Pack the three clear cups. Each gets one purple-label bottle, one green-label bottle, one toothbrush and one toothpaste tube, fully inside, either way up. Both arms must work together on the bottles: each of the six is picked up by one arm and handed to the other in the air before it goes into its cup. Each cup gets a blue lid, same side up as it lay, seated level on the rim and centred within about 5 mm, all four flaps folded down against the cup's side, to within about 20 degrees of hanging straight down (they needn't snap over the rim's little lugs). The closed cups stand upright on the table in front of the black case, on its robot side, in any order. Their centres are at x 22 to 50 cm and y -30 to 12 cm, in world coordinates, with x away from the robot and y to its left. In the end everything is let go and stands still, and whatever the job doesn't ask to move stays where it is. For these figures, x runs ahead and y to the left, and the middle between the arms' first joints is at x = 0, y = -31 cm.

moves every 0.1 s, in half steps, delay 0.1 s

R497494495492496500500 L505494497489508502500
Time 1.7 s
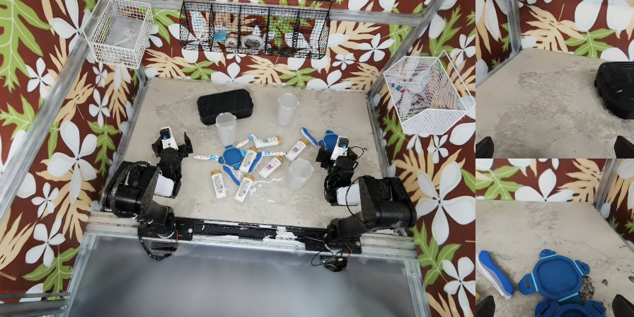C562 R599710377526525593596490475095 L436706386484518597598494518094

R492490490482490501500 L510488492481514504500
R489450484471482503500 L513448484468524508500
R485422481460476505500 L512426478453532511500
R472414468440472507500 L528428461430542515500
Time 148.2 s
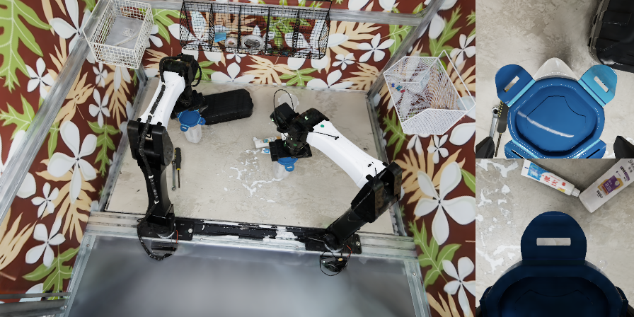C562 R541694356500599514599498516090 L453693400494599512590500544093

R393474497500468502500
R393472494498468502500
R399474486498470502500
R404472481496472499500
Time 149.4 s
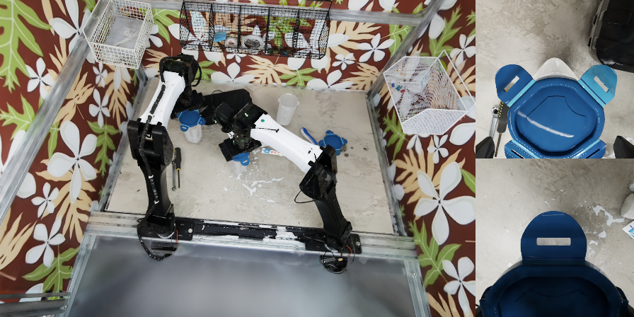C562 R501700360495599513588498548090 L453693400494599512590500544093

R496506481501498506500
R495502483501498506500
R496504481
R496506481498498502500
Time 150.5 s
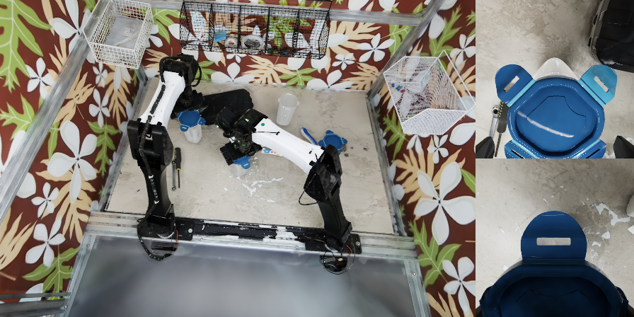C562 R502702360494599515588498548090 L453693400494599512590500544093

R495504483
R495504483
R495504483
R497506483
R497504483494498501500
R497506483494498501500
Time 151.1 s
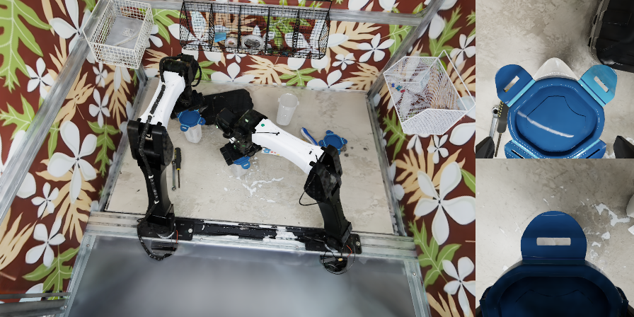C562 R502702360494599515588498548090 L453693400494599512590500544093

R497504483494498501500
R497506483494498501500
R497504485494498501500
R497504485
R497504485494498499500
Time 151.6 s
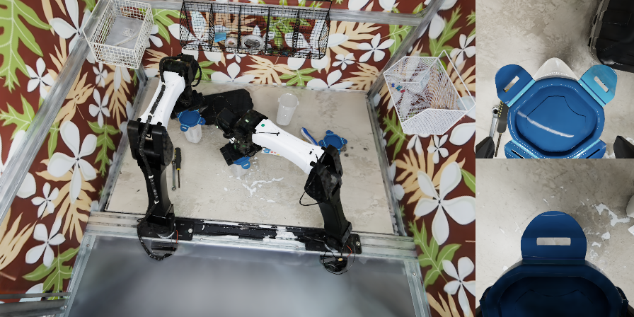C562 R502702360494599516588498548090 L453693400494599512590500544093

R497504485494498499500
R497504485494498499500
R497504485494498499500
R497504485494498501514 L500496502504516503500
R499506485494498501505 L500490502505532505500
R499506485494498499500 L500486500505562517500
R498498487 L499482496505586527500
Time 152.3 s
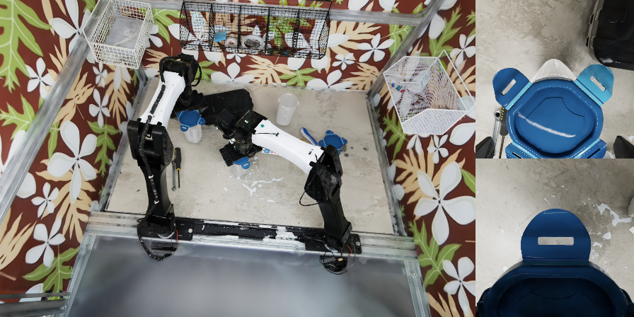C562 R502703359494599515587498548093 L453693401494599513594501534093

R500494492 L496484491504602542500
R503492494 L498482487504610552500
R505484495498502500500 L496478489505590546500
R507478495 L495478493505566536500
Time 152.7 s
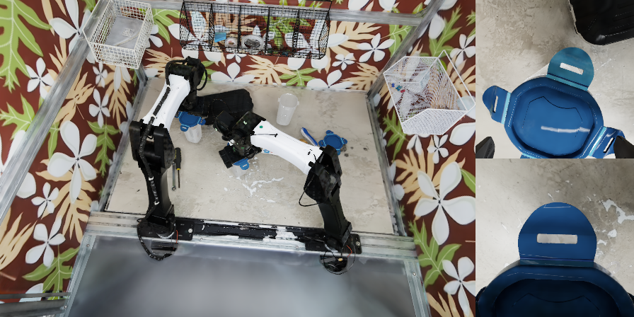C562 R501704358494599513587499549093 L455694399484597517597518485093

R509460496498502498500 L488478498506538524500
R509446496 L489480496506518513500
R509442498 L489480496505508507500
R511448496500502498500 L491482494505504505500
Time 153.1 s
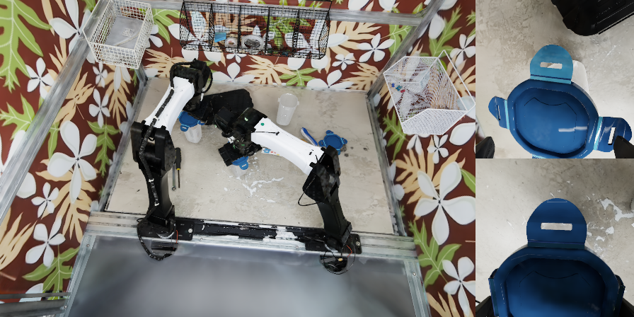C562 R501697358493599513587500549093 L455694399480596520592525471093

R511468496 L491482494505502505500
R511484498501502496500 L491482494505502505500
R510494500 L493482495506502503500
R510498502 L497488495
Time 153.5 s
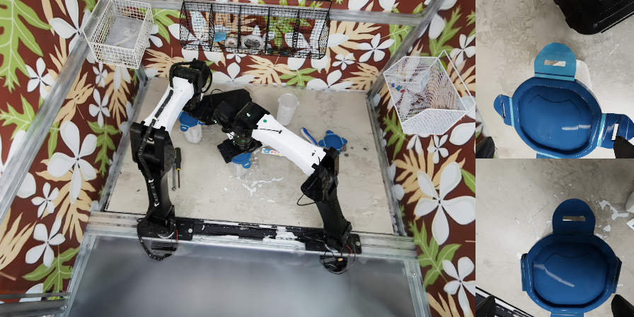C562 R501693357492599513587501550093 L454692399479595521592527471093

R509496504 L498496498
R509496506
R509496506 L502504500
R507496505
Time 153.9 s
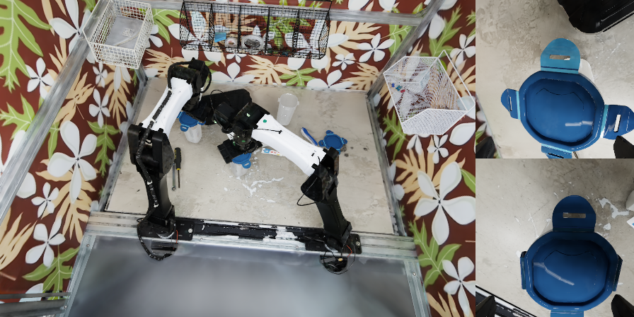C562 R501693357492599512587501550093 L453691398478595523591528471093

R507496507
R505496507
R505498507
R503498505
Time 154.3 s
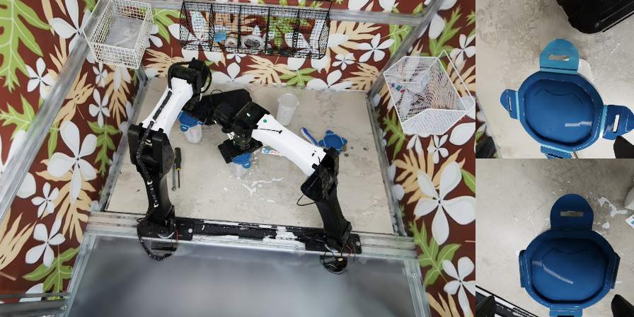C562 R501692357493599513587500549093 L454691398479595523591528470093

R503500505
hold
hold
hold
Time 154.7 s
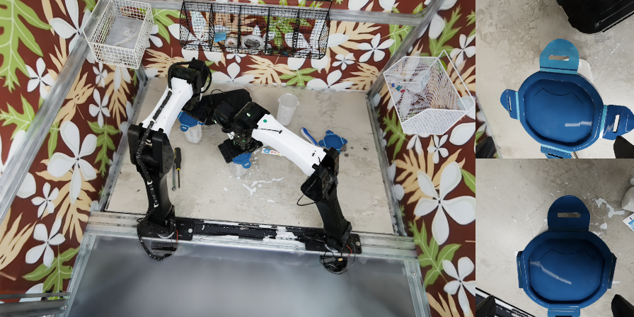C562 R501692357493599513587499549093 L454691398479595523591528470093

L504506503
L505510505
L507516505500502500500
L509524504
L507530503
L503530505
L499526506
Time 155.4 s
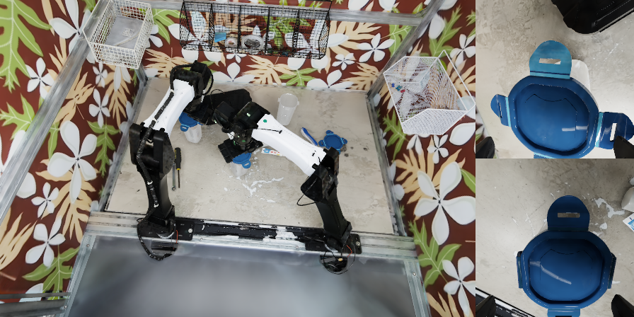C562 R501692357493599513587499549093 L455695398479595522591528469093

L497522506500502498500
L495512505
L493504505499502494500
L495500507498502489500
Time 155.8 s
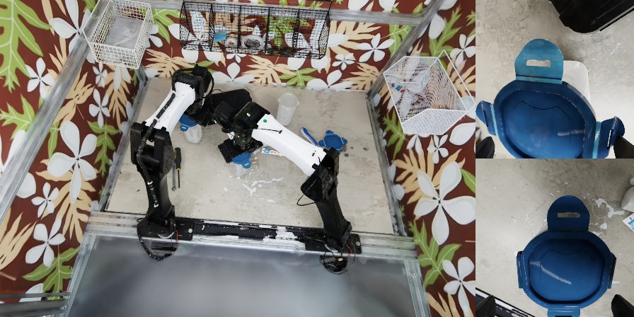C562 R501692357493599513587499549093 L455698398479595522591528468093

L492498509495500485500
L489498512495500483500
L491496515496500481500
L495500513493500482500
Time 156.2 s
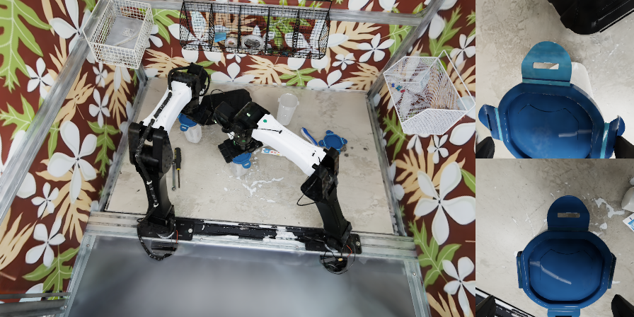C562 R501692357493599513587499549093 L453697399484596521592523468093

L498504512491500482500
L498508508491500482500
L497510506491500482500
L498510502491500482500
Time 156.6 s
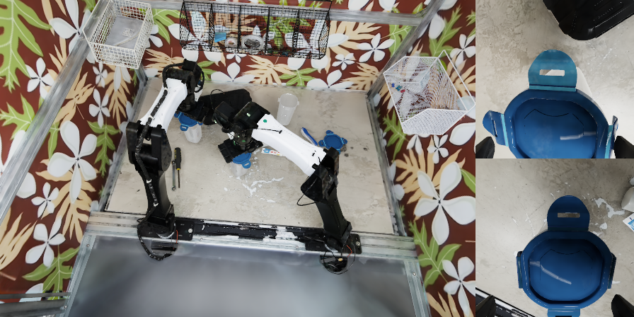C562 R501692357493599513587499549093 L452697401491598520593515468093

L500510502491500482500
L500512502491500482500
L500512502492500480500
L500514498493500482500
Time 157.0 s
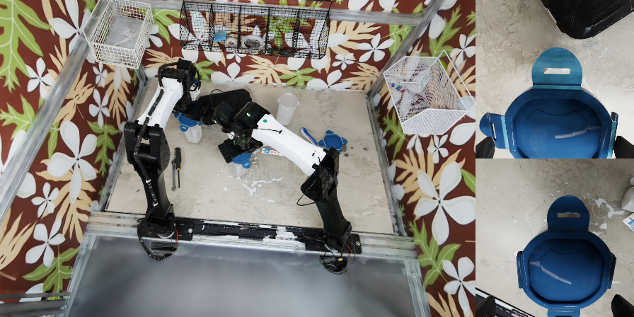C562 R501692357493599513587499549093 L452697401498598518594508467093

L501516496493500484500
L501520494494500489500
L503520494496500491500
L505520495495500493500
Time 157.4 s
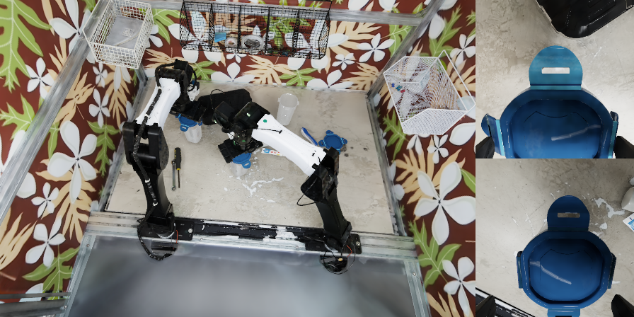C562 R501692357493599513587499549093 L452698400502599516594503467093

L505518495497498495500
L505518495497498495500
L505520493495498495500
L507512497495498495500
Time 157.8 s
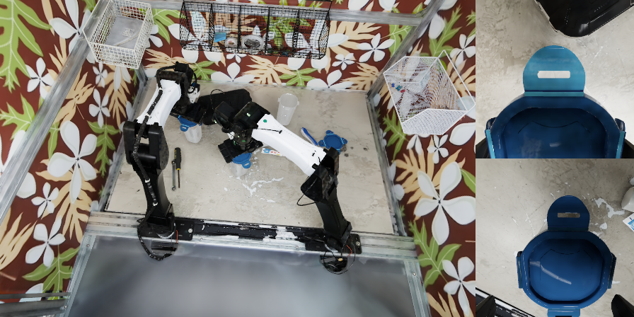C562 R501692357493599513587499549093 L452701400502599515594503467094

L508508502495498495500
L509506508495498495500
L510506512497498495500
L510506512497498495500
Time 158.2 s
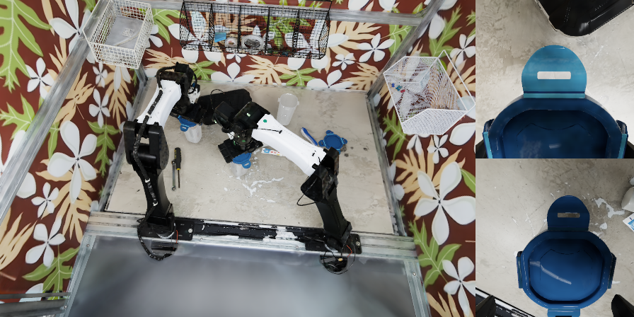C562 R501692357493599513587499549093 L452701400502599515594503467094

L508506510497498493500
L508506510497498493495
L509506508497498495495
L507506507497498495490
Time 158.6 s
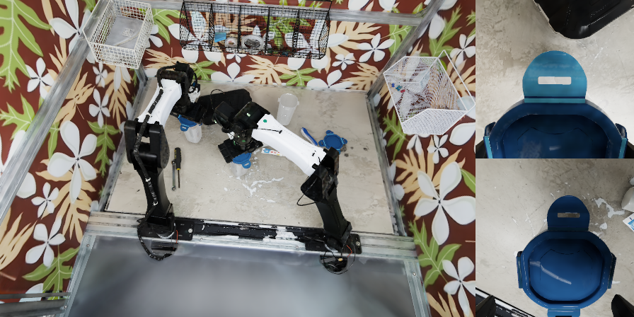C562 R501692357493599513587499549093 L452701401502599515594503467093

L507506507499498496495
L507506505499498494495
L507506505499498494495
L507506505499500496505
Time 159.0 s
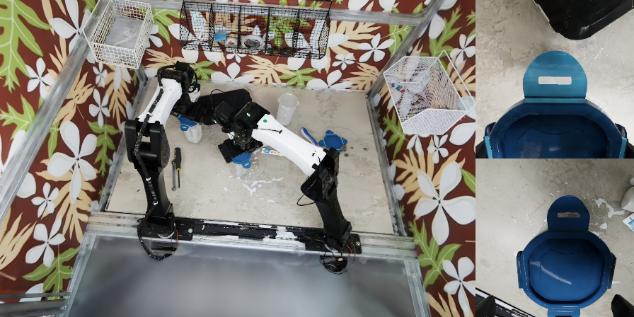C562 R501692357493599513587499549093 L453701401502599514595502468092

L507506503
L508506502
L504506501
L502504500500500498505
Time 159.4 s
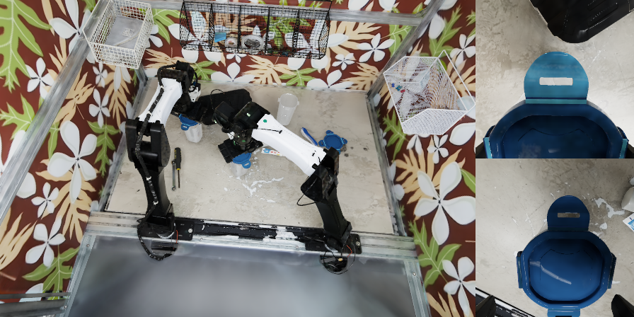C562 R501692357493599513587499549093 L453702402503599514595501468090

L502504500
L502504498
L502504498
L501504496
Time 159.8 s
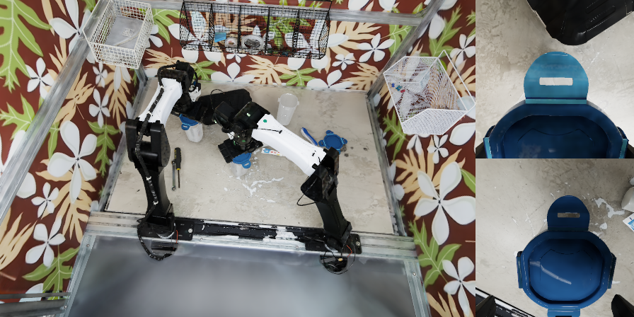C562 R501692357493599513587499549093 L454702402504599515595501468090

L499504496
L499504496
L499504496
L501504496
R499496516507514503500 L501504496498500500514
R498494532515528507500 L498504498498500500505
R503484560530554516500 L499504496
R508470585542572522500 L493496495
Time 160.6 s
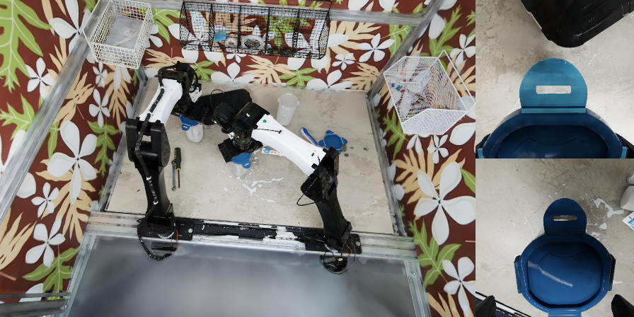C562 R501694358494599515590499543093 L455703402506599514595499467093

R532456610556582527500 L493492493
R553438628565586531500 L491492492
R584444634571570524500 L492484490497500506500
R605458641573554512500 L490476488497500506500
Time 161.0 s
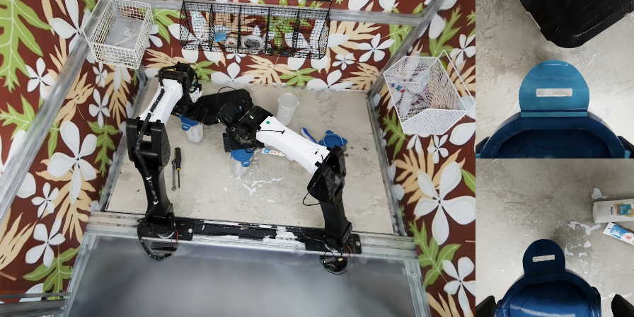C562 R508695373498592538600500505093 L455703402506599514595498467093

R614478636573536500500 L492458488
R611484633574524494500 L491442492
R607482631577518492500 L490438498503496505500
R605474630581516493500 L490446500503492505500
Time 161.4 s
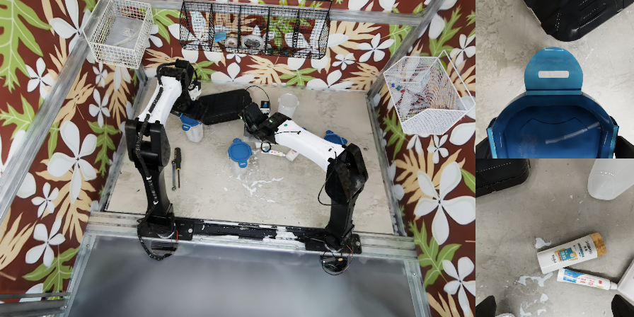C562 R530704388512580559599494489093 L454697401506599514595499468093

R594460624580514499500 L490464498503472505500
R585450616579512503500 L490474500506456503500
R559438593566508507500 L490478500508424502500
R539430573556506507500 L492472498515400499500
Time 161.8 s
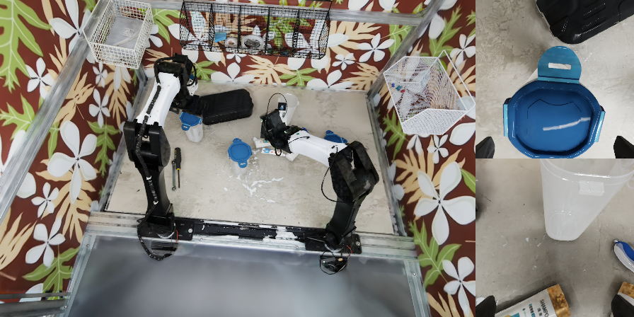C562 R547712401519564575598493481093 L454694401504599515599498485093

R515426550544504506500 L495472495518380491500
R504436531531502506500 L494466497521368486500
R501448518522502504500 L493464503527360479500
R502452513518502503500 L495468507529358475500
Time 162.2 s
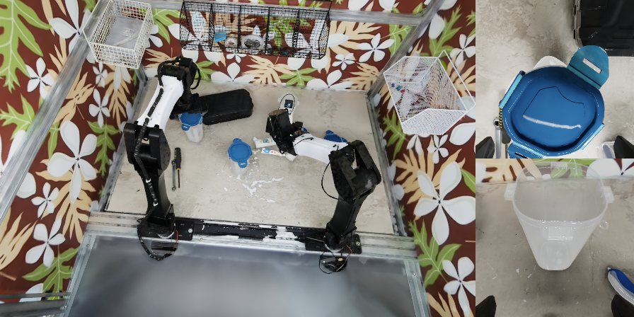C562 R549709406518555581598497480093 L455693399500598518591492542093

R500456510516502503500 L493476503528364473500
R500456510516502503500 L495478505528370473500
R502458509514502503500 L493476505525400478500
R502458509514504503500 L493476505521428486500
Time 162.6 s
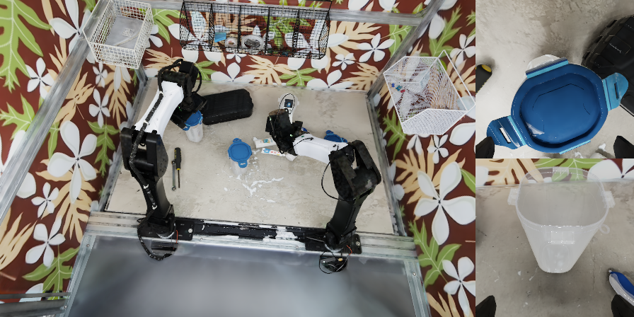C562 R549708407518554582598498480093 L455694398499597524549480585093

R503462507512504502500 L491474506518456493500
R501468504510502502500 L491474506515474499500
R501480504508502502500 L491476504512486502500
R502492502 L489476502509492504500
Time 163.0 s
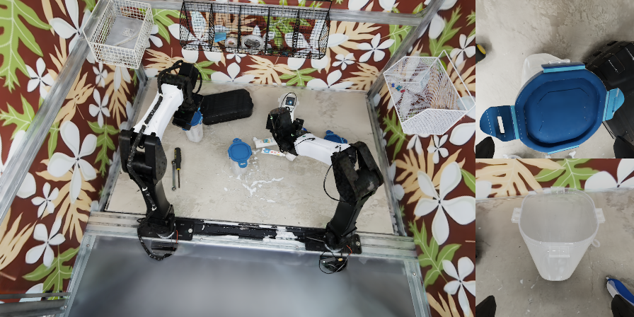C562 R549703408519550585598500479093 L455694398499596527532475591093

L490476500509496506500
R500506498 L490476500509498506500
R498506498 L492480500507498505500
R500506498 L494488501505500505500
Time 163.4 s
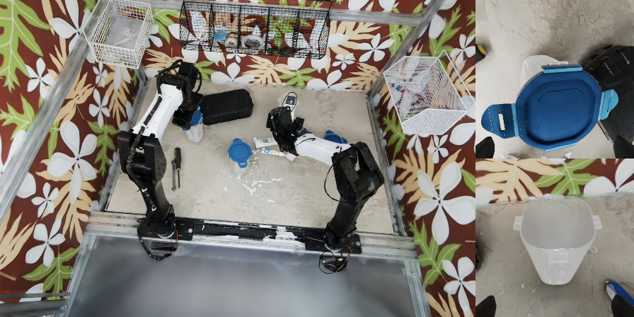C562 R549703408519549585598500478093 L455691398497595530531472591093

R500506498 L496498501
R500506500
hold
hold
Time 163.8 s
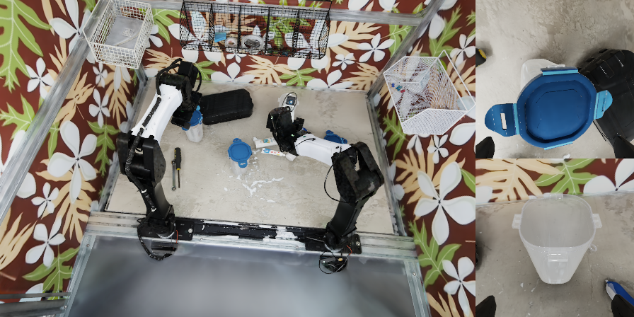C562 R550703408519549585598500478093 L454691398496595531531472591093

hold
L503506505
L506510509500502498500
L506518513
L508528514
L506536511
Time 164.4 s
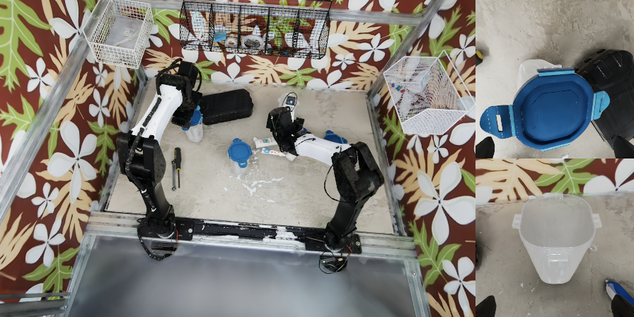C562 R550703408519549585598500478093 L454691399496595532531471591093

L506538509
L505536507
L505534507496502499500
L503526505494502501500
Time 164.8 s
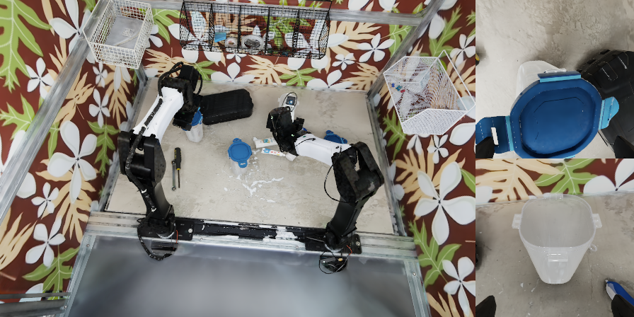C562 R550703408519549585598500478093 L454695399496595532531471591093

L503522505489502502500
L501520506485502505500
L498518510478502506500
L496512509480502506500
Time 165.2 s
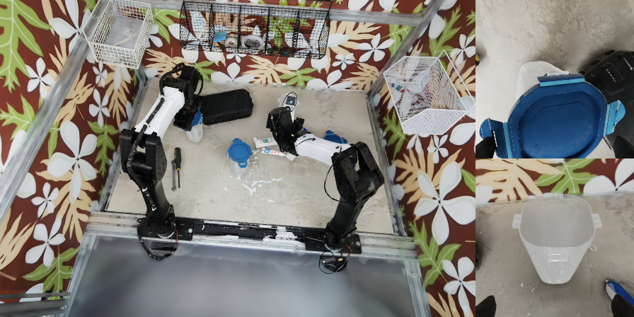C562 R550703408519549585598500478093 L455697401495596528531475592093

L493512505480502506500
L492512500480502506500
L491512502480500506500
L494512501478500506500
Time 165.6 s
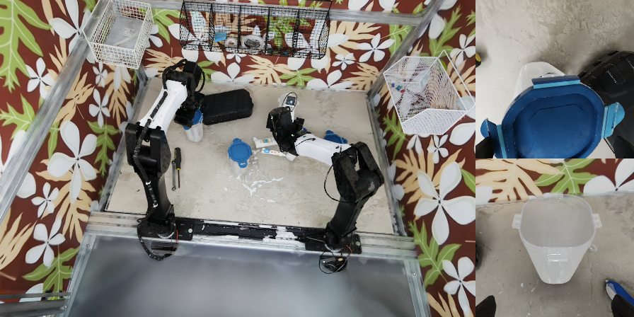C562 R550703408519549585598500478093 L455696402493597523532480593093

L494514497478500508500
L495516495478500508500
L495518493478500508500
L497518493478500506500
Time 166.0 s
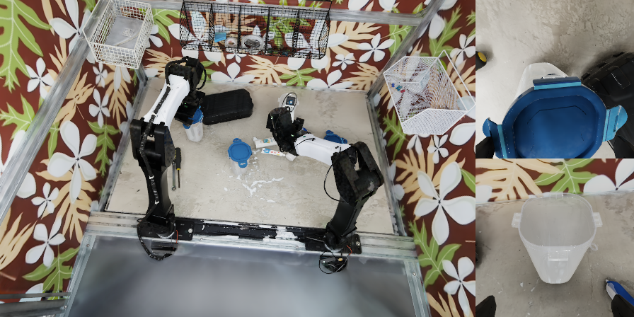C562 R550703408519549585598500478093 L455697403491598516532488594093

L499520494480500506500
L503520493482500507500
L508522491483500505500
L507524495487500504500
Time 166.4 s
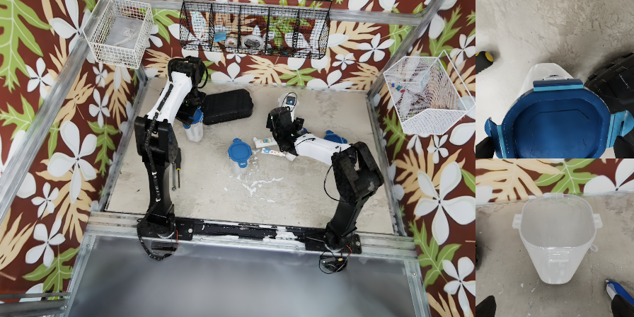C562 R549703408519549585598500478093 L455697403489599510533494594093

L505524497491498502500
L501526496491498502500
L499530496494498501500
L499532496494498501500
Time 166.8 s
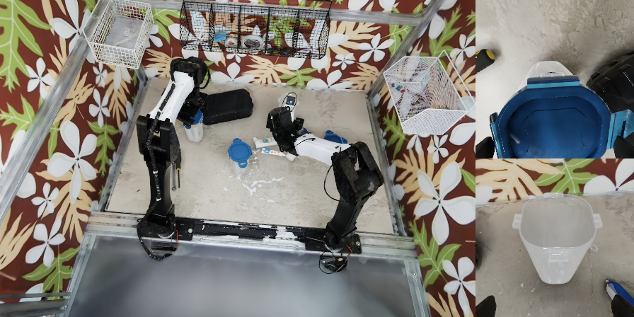C562 R549703408519549585598500478093 L456698403488599509533495594093

L497534493492498500500
L492532490489500502500
L486530489487500502500
L482526490487500502500
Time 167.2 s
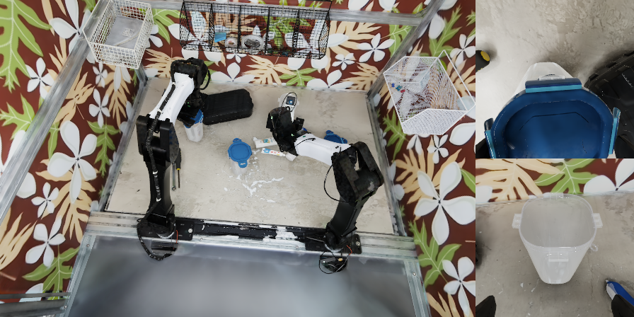C562 R550703408519549585598500478093 L456700403488599510533495594094

L482518499492500500500
L484516501492498500500
L485518501492498500500
L488518500492498500495
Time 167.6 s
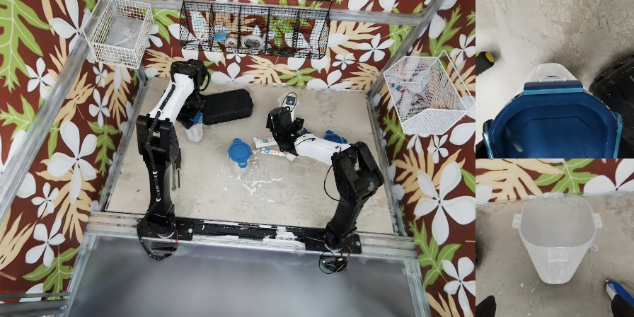C562 R550703408519549585598500478093 L455700402488599509534496594094

L488518500492498500495
L490518500494498501490
L490518500494498501495
L490518500494498501495
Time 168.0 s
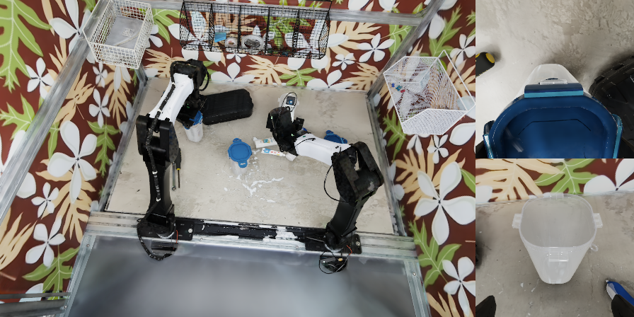C562 R549703408519549585598500478093 L455700402488599508534496594092

L490516500494498501495
L492516498494498501505
L493516497493500503500
L496514497496500501505
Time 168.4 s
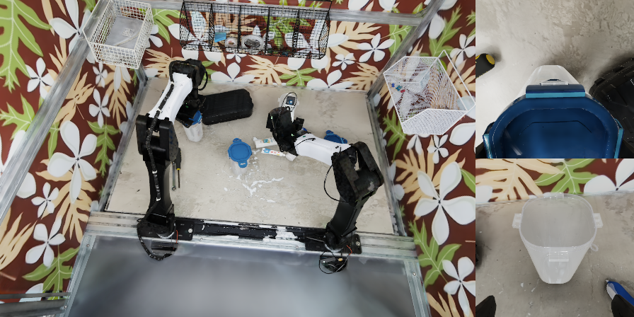C562 R549703408519549585598500478093 L454701403488599508533496594090

L497514495
L497514495
L497514495
L497514495
L497514495
L497514495
L497514495
L497514495
L497514495
R510498490492496498500 L497514495496500501514
R520496481485492495500 L497514495496500501505
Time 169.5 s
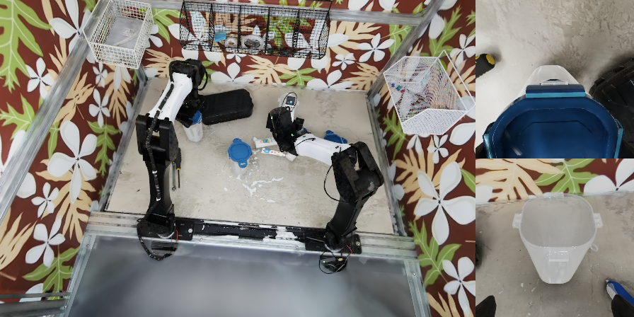C562 R549704407519550585598500479093 L454701403488599508533497594090

R540478471479490492500 L497514495
R560452465479490492500 L504492501
R559432469487492495500 L508476500
R548432475492494498500 L509474498504502499500
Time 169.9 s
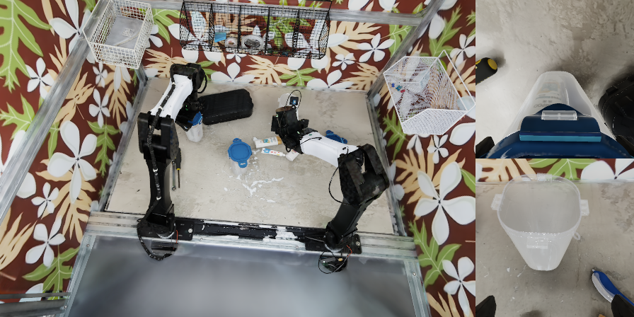C562 R557702404518558579598494482093 L452706402487599503532502595093

R523456484496494499500 L507466495
R511478488 L503458493502500500500
R504486491 L504442491
R503484493 L504430489
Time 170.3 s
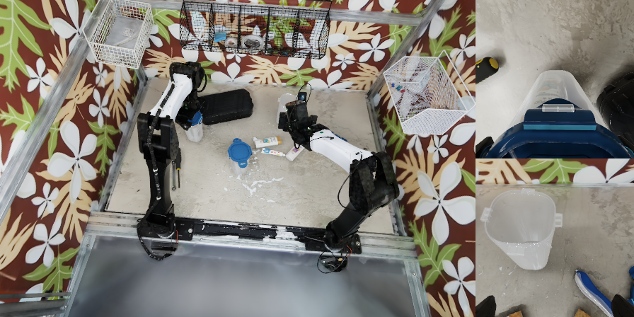C562 R559698403517560578598493484093 L452703402487599503532501595093

R503480496 L506436491500504500500
R505478497 L508452491498506502500
R504478499 L523476484495526505500
R504476499506500501500 L537492479492544509500
